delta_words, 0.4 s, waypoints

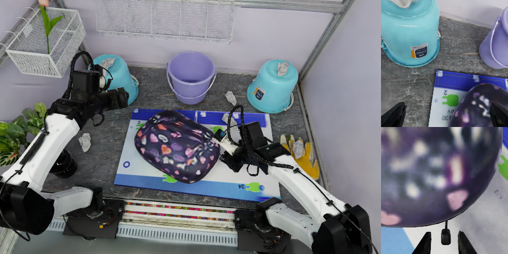R 147 760 346, -43 84 33, 61 1 79, 31. L -261 628 515, 13 66 74, 98 -22 2, 92. Camera 865, 2 85 53, 100 -2 0

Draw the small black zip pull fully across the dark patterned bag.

R right 0 tipaway 0 close 2
